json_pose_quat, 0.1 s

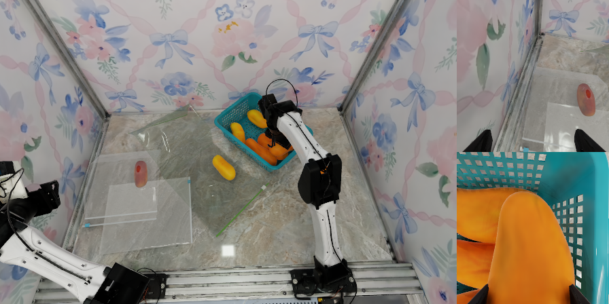R 486 -232 120, 25 -35 -90, -71 -70 7, 59. L 210 494 318, 82 20 -54, 25 -97 1, 74. Camera -85 -2 918, 55 -1 -84, -3 -100 -1
{"right": {"position": [0.486, -0.232, 0.120], "rotation": [0.116, 0.904, -0.367, 0.185], "gripper": 0.059}, "left": {"position": [0.210, 0.494, 0.318], "rotation": [0.055, -0.869, -0.113, -0.478], "gripper": 0.074}}

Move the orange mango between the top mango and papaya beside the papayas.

{"right": {"position": [0.493, -0.233, 0.118], "rotation": [0.098, 0.891, -0.384, 0.222], "gripper": 0.055}, "left": {"rotation": [0.054, -0.869, -0.113, -0.479], "gripper": 0.075}}
